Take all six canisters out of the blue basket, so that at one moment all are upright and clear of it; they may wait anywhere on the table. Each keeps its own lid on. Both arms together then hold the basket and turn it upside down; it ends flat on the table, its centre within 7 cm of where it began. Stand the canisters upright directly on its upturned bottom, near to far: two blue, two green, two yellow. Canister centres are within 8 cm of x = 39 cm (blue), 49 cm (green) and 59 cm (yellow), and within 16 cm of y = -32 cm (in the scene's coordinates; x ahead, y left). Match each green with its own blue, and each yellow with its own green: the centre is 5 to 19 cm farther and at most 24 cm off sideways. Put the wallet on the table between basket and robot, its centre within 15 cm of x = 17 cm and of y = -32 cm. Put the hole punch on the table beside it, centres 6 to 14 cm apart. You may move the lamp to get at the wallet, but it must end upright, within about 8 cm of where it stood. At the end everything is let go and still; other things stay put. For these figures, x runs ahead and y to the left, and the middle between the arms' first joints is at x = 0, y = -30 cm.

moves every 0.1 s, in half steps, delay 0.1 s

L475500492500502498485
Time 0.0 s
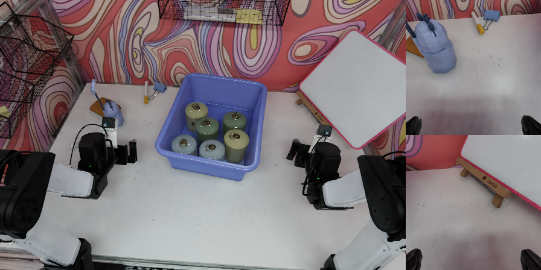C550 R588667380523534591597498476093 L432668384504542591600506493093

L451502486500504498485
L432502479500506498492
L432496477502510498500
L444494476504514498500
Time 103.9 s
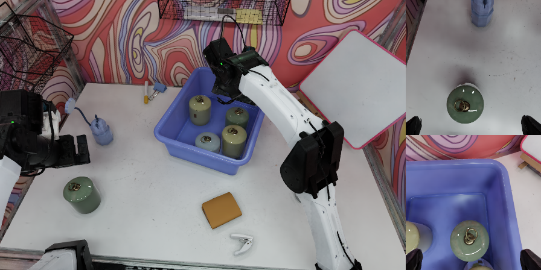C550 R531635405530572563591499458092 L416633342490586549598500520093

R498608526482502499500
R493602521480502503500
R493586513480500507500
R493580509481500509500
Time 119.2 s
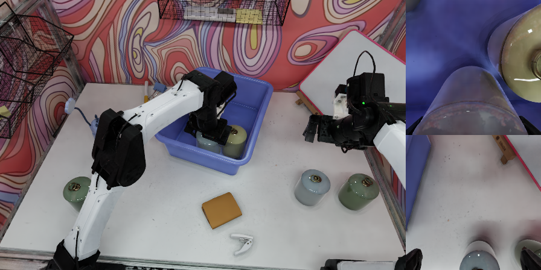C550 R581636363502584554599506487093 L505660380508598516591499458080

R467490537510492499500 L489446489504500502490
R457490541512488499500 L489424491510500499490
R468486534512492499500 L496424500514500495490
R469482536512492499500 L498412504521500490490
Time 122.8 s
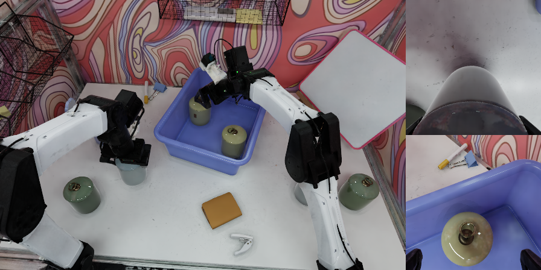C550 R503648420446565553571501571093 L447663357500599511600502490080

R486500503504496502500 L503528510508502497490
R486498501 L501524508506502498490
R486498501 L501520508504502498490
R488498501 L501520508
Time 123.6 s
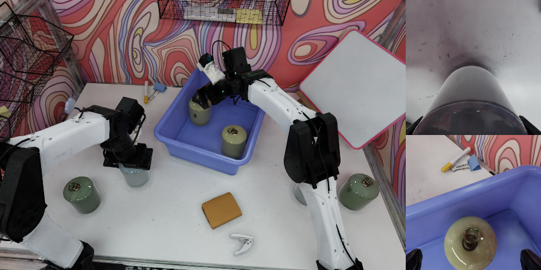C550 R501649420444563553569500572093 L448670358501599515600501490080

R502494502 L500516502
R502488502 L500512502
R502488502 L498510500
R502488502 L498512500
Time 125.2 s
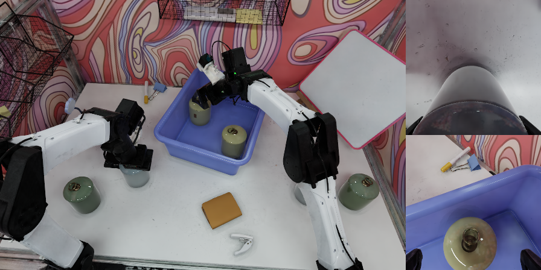C550 R501649420444563554569500572093 L448671359502599516599500489080

R477560520496500496500 L500506498
R475592518491500493500 L498506498
R479604512491500493500 L498506498
R485598509493502492500 L500506498
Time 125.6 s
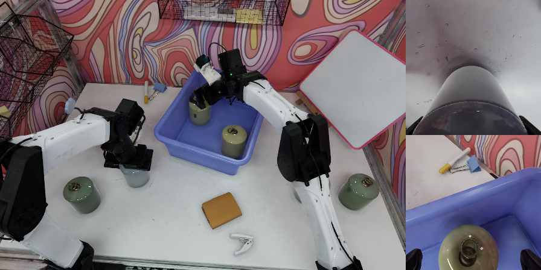C550 R498654423444564553569500573093 L448671359502599516599500489080

R492588507498502496500 L500506498
R498588506 L500506498
R500578504 L500506498
R500554506 L500506498
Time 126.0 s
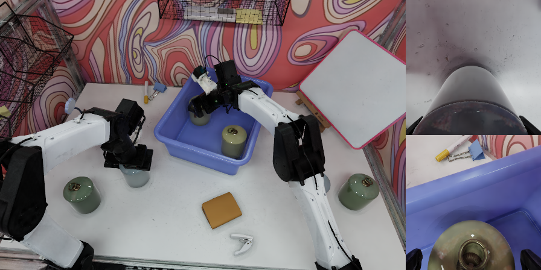C550 R497664423444565551568501573093 L448671359502599516599500489080

R498534506 L500506498
R500530504 L500506498
R500534502 L500506498
R502536500496504496500 L500506498
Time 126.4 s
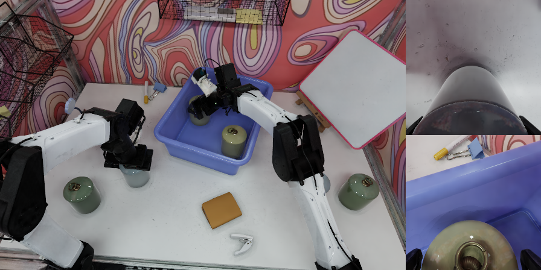C550 R496665424444564552568500573093 L448671359502599516599500489080

R502534498496504496500 L500506498
R502530498496502496500 L500506498
R500518498498502498473 L498506498
R498506500500500498473 L498506498
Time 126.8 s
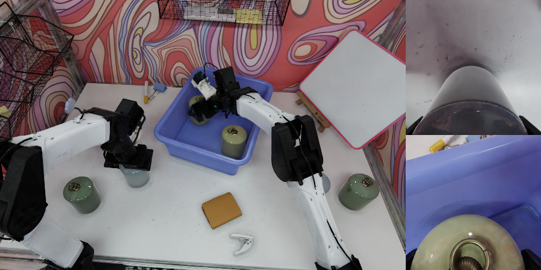C550 R497669424445566552569500572087 L448671359502599516599500489080

R500496500500500500485 L500506498
R500496500500500500487 L500506498
R500496500500500500487 L500506498
R500496500500500500487 L500506498
L500506498
L498506498
L500506498
L500506498
R500466500 L500506498
R500436500 L500506498
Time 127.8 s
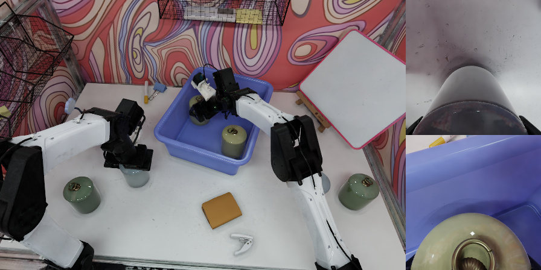C550 R497670424446566552569500572080 L448671359502599516599500489080

R500408500 L500506498
R496412504506500504490 L500506498
R494392506513500509490 L500506498
R494382506517498513490 L500506498
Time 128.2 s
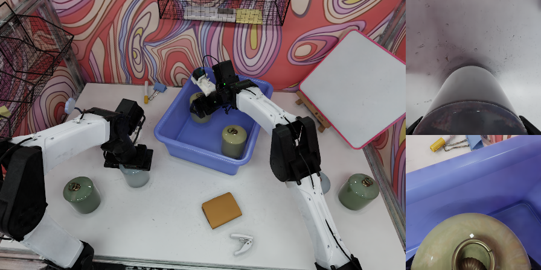C550 R497665423448570549570501572080 L448671359502599516599500489080

R494360506519498517490 L500506498
R491360511523498518490 L500508496
R491340513528498524490 L500506498
R493356511526498522490 L500506498
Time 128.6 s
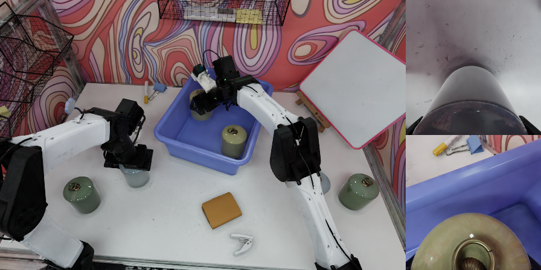C550 R498661423448570549570502571080 L448671359502599516599500489080

R493358509526498520490 L498506498
R491328509532496526490 L500506498
R491328509532496526490 L500506498
R491330509532496524490 L500506498
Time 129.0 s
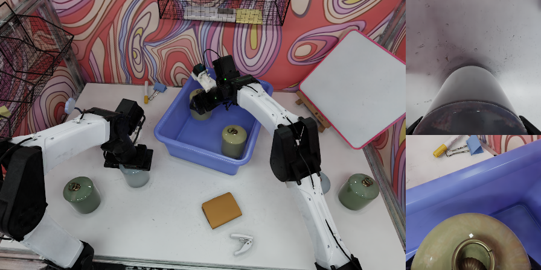C550 R497660423448569549570503571080 L448671359502599516599500489080

R488342507530496522490 L500506498
R489356509530496522490 L498506498
R491332509532496526490 L500506498
R491334509532496526490 L500506498
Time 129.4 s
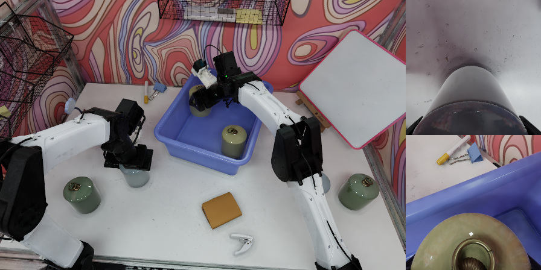C550 R497656423446567551570503571080 L448671359502599516599500489080

R490342507532496524490 L500506498
R493362509530498520490 L498506498
R498354502530498522490 L500508496
R502340496532498524490 L500506498
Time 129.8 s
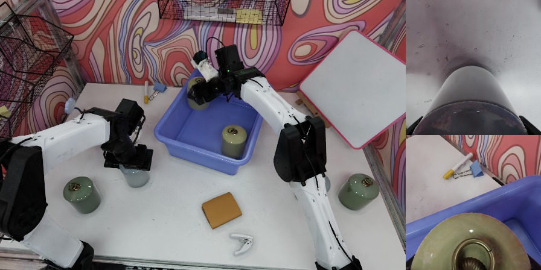C550 R496648423443562554570503572080 L448671359502599516599500489080

R502352496530498522490 L498506498
R504344496532498524490 L500506498
R514358477530496522490 L500506498
R527376456525496518490 L500506498
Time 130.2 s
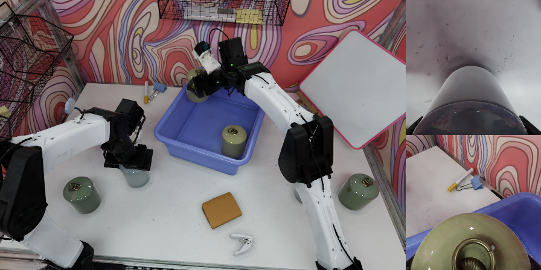C550 R496638422440556557570502572080 L448671359502599516599500489080

R538396437521498515490 L500506498
R541398435521498513490 L500506498
R540406437523498512490 L498506498
R540414437523496510490 L498506496
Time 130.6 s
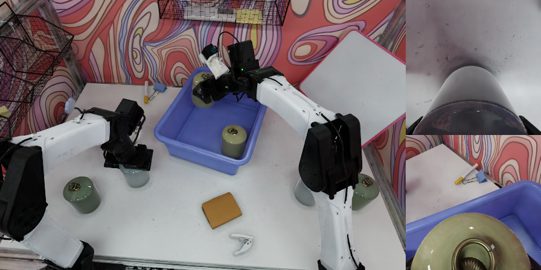C550 R502634410439557556569504572080 L448671359502599516599500489080

R540426437521496509490 L500506498
R541434435519496507490 L500506498
R541438435519496507490 L500506498
R541440433518494505490 L500506498
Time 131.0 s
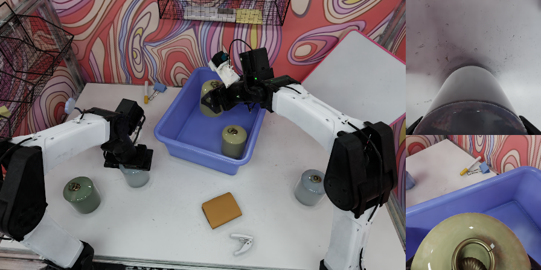C550 R508633398440558555570505572080 L448671359502599516599500489080

R539442433520494505490 L498506498500500500515
R539444433518494505490 L498506498500500500515
R539450433518494505490 L500506496498500500512
R539454433516494503490
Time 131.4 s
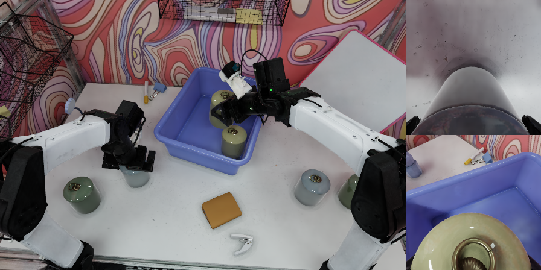C550 R515632386440559554569504572080 L448672359502599516599500489093

R534460439514494503490 L500466498
R528464446512494503490 L500436498
R526470450510494503490 L500406500
R519476465510494503490 L500422498
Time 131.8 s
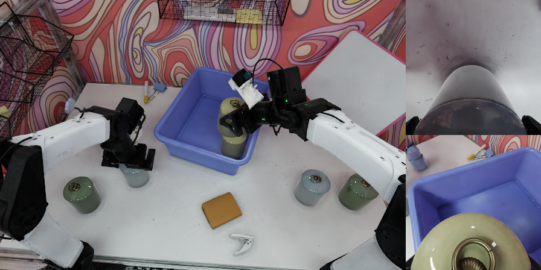C550 R521630377440559555569502572080 L448669359502599515599500489093

R519478463508496501490 L497418488
R521478460508494501490 L495414482
R524480450508494501490 L497396486
R521476462510496501490 L497416488
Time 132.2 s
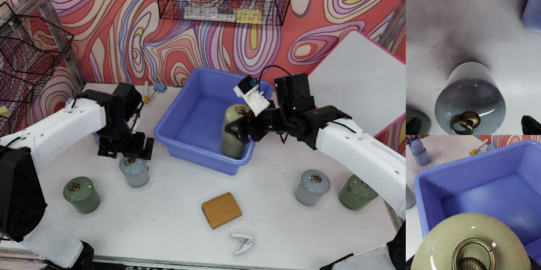C550 R524631371441560554569502573080 L448657361502599516599500489093

R521478458508496501490 L509422487502508498500
R525482454508494501490 L523426486500514498500
R527488452506496502490 L529422492504516496500
R532488442506494500490 L552442504507526491500
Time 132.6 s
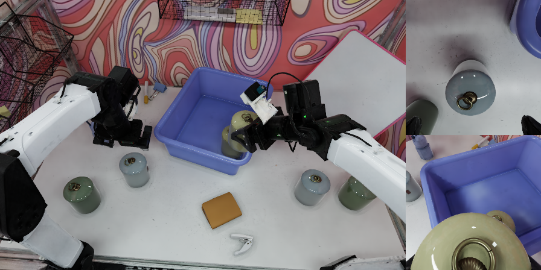C550 R528631364441561554569502573080 L449646362503598518599499487093

R533488433506494500490 L569470505505536490500
R537492423504494500490 L585490510505542488500
R538496419502494500490 L592492519511546485500
R536498419500492498490 L596488529517546483500
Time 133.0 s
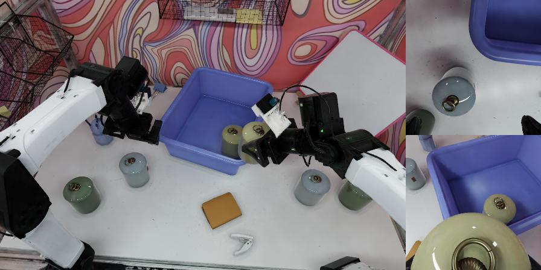C550 R534631354443562554569501573080 L458642363510598520596496471093

R536504419500492498490 L601484537521546480500
R536508419498492498490 L603482539523548480500
R536512415498492498490 L605482541522548478500
R534518417498492496490 L605480539522548478500
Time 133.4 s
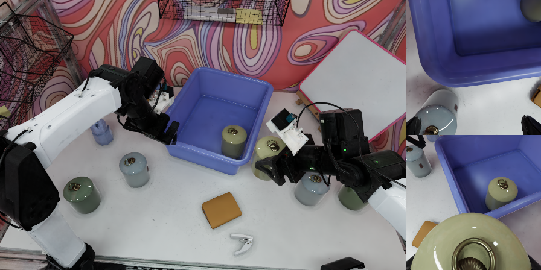C550 R541631342444563553569500573080 L471644368521595522587492451093

R532526419496490496490 L607478538522548478500
R523548432496490498490 L609476536522550478500
R516566447496490498490 L609476536522550476500
R503582464498490500490 L609476534522550476500
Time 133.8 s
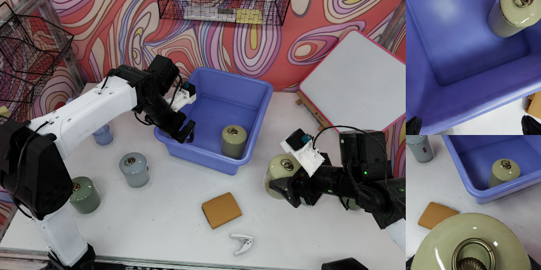C550 R548636331446566552569499573080 L485644373533591523573490433093

R497582480500490502490 L609476532522550476500
R492576497506492504490 L610476530522552476500
R491566509511492507490 L612474530522552476500
R491562515515494507490 L610474528522552476500
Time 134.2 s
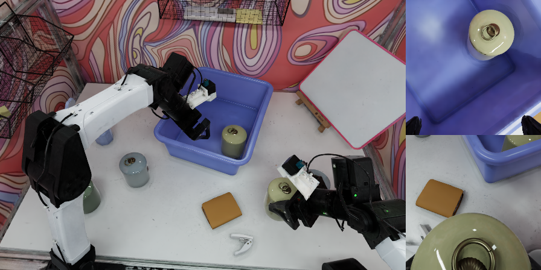C550 R549652325446570547568502574080 L498645379545587521556491417093

R491558517517494507490 L610474524520552476500
R489530517517494507490 L581474512515540481500
R489520519517494507490 L575476509515536481500
R489514521519494507490 L569476505513534483500
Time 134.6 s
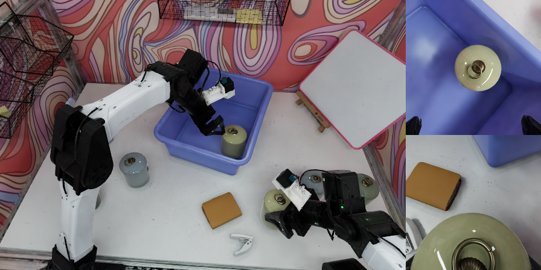C550 R549664325446570547568503574080 L511645384555582517537494407093

R489522515517494507490 L573476507513534483500
R491518511513494507490 L562480502511528485500
R491508511511494507490 L546494493505522488500
R491498513513494507490 L533500490503516490500
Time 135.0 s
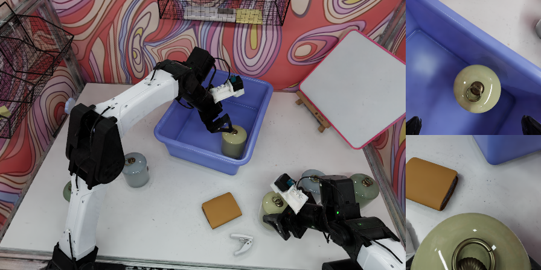C550 R549669326446569548568501574080 L518645387561578514526497403093

R489498511511494507490 L532500494503514490500
R490500507510494505490 L530506494503512490500
R490500505508494505490 L529512492503512492500
R490502505508494505490 L527514490501512492500
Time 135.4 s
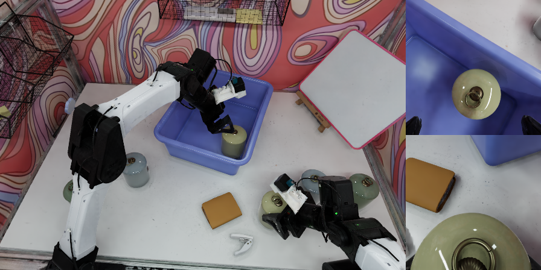C550 R549670327446568550568500574080 L520646387563577513522498402093

R490502505506494506490 L527514490502510494500
R492502503506494506490 L527512490500510494500
R492502501504494506490 L525508490500508494500
R492502499504494504490 L523506488500508494500
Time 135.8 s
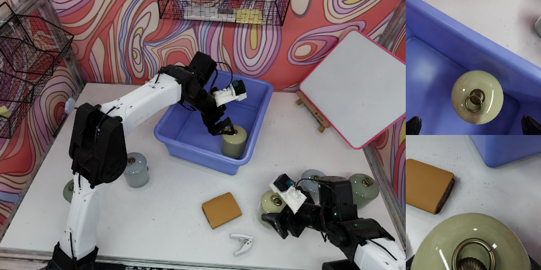C550 R549671327445567550567500574080 L520648388563576512520499402093

R494502498504494504490 L521500488500508494500
R494502498504494504490 L521498486500508494500
R494502498504494504490 L521498486500508494500
R496502496 L519498487500508494500
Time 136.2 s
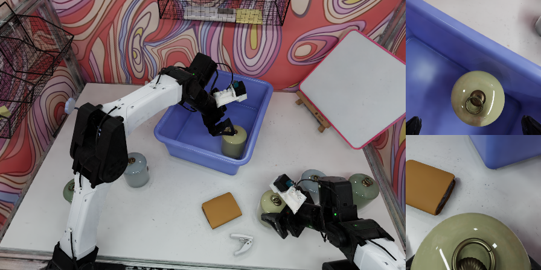C550 R548671328444566551567499574080 L521649388564576512520499402093

R496502496 L517498489498506496500
R498502496 L509500491
R500502496 L504500498
R500504496
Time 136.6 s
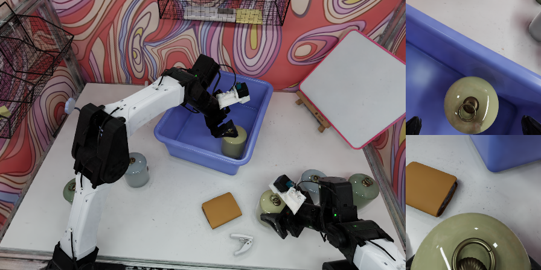C550 R548670328443564551566499576080 L523649386565575510517498401093

R500504496 L500494502
R500504498 L500494502
R502504498 L498494502
R502504498 L498494502
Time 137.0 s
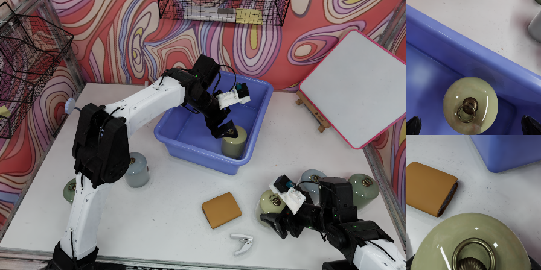C550 R548670328442564551565499576080 L523649386566575509517498401093

R502504498 L498496502
R502504498
R500504498
hold
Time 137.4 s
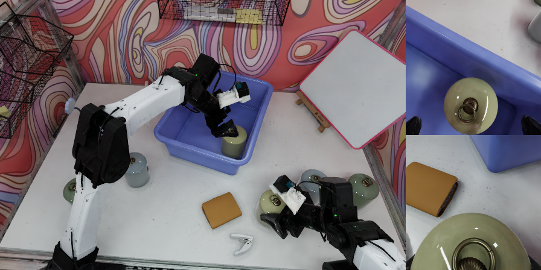C550 R548670328442564551565499576080 L523649386566575509517498401093

R500504498
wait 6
L510522501502502500500
L520542503502506500500
L525562506500508500500
L528576502500510500500
L522578496498508500500
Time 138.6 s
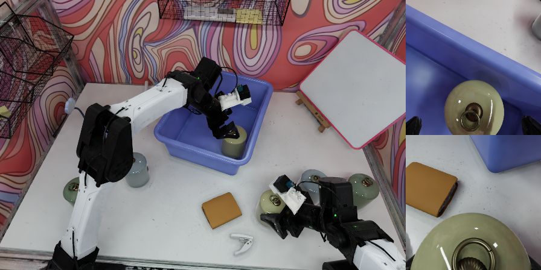C550 R548670328442564551565499576080 L525654387566575509515498401093

L518572495500508498500
L514568495502506496500
L512568497502504496500
L510550495
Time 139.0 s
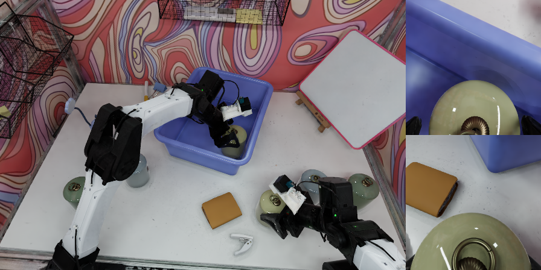C550 R548670328442564551565499576080 L527664387565576507513497401093

L510528495
L508510495
L508504493
L505506492
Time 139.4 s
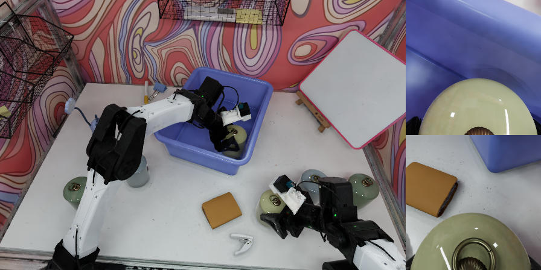C550 R548670328442564551565499576080 L527669388566575507513498401093

L505508490
L503506490
L501504492
L500500496500502500473
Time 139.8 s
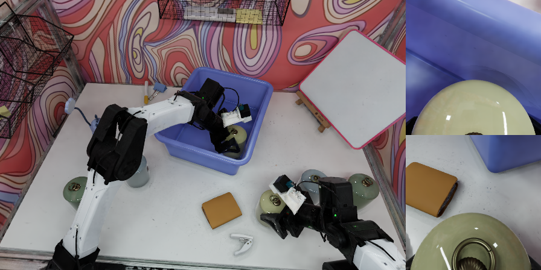C550 R548670328442564551565499576080 L528670387566575506512498401093

L500496500502500500473
L500494502502500500486
L500494502502500500487
L500494502502500500487
L500494502502500500487
R502500498498500500515 L500494502
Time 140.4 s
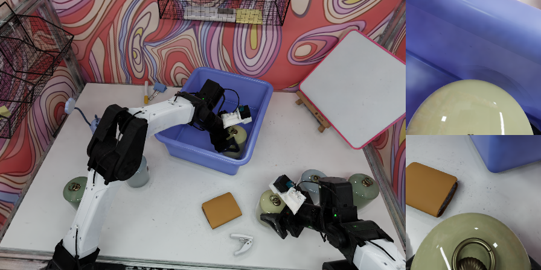C550 R548670328442564551565499576080 L528671387566575506511498401080

R502500498498500500515 L500494502
R500500498498500500512 L500494502
R496490504 L500496502
R497486508506498502500 L500496502
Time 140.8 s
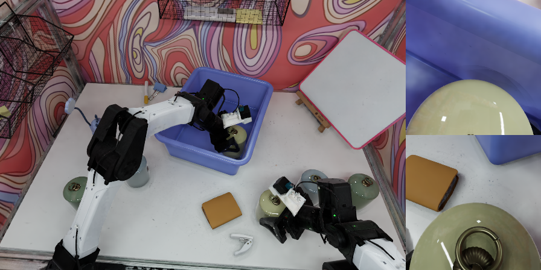C550 R548672326443567549566501575093 L528671387566575506511498401080

R497486508506500502500 L500496502
R497486508506498502500 L500496500
R497486508506500502500 L500496502
R499486508506500502500 L500466502
R496488506506500502500 L500436502
R498490506 L500406502
R498492504 L504410504
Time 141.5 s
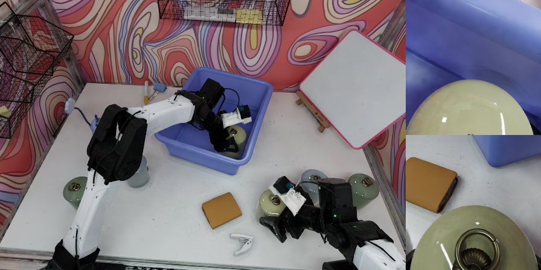C550 R548672327443565550566500575093 L527669386564577505512496401080

R498496504 L508398505506500494490
R498496502 L504396500504500494490
L504376502504500494490
L506396504505500492490
